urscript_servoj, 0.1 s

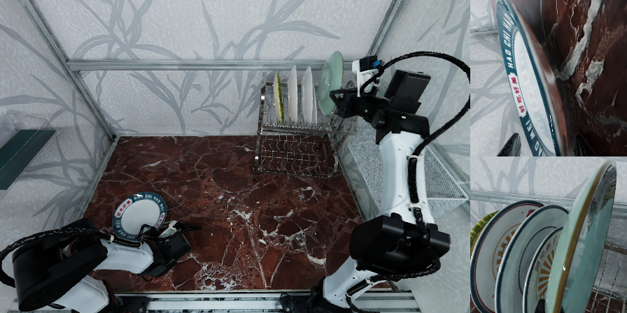R joints -19 101 113 -31 -45 -8, 493 -355 433, 87 43 -24, 42 -90 -10, 6. L joints -50 95 22 -11 -65 10, 233 260 27, 72 55 -43, -39 -21 -90, 40. Camera -49 -59 799, 64 0 -77, 0 -100 0
servoj([-0.3359, 1.7619, 1.9640, -0.5446, -0.7774, -0.1359]) # right
rq_move(238) # right
servoj([-0.8721, 1.6600, 0.3781, -0.1856, -1.1336, 0.1670]) # left
rq_move(147) # left

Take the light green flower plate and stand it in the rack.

rq_move(255) # right
servoj([-0.8596, 1.6476, 0.3836, -0.1470, -1.1116, 0.1708]) # left
rq_move(146) # left
